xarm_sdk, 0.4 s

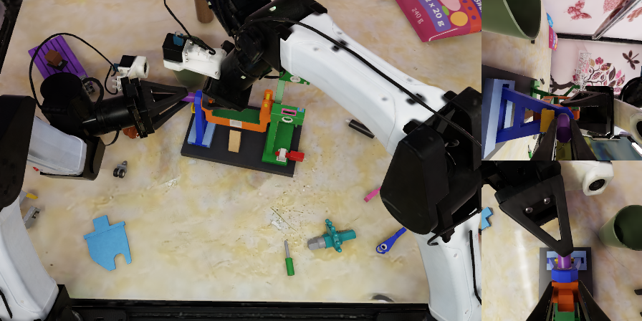R 377 71 129, 7 50 -86, 98 -20 -3, 28. L 385 128 117, 31 -95 -2, 6 0 100, 16. Camera -2 12 712, 41 1 -91, 1 -100 -1
right.set_servo_cartesian([377.1, 71.2, 128.9, -177.8, -30.5, 77.4])
right.set_gripper_position(257)
left.set_servo_cartesian([384.5, 127.7, 116.8, 91.2, 3.5, 18.2])
left.set_gripper_position(144)

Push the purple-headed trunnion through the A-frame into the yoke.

right.set_servo_cartesian([377.5, 71.2, 129.0, -177.9, -30.4, 77.4])
right.set_gripper_position(0)
left.set_servo_cartesian([386.0, 128.4, 118.8, 90.1, 0.2, 18.6])
left.set_gripper_position(238)
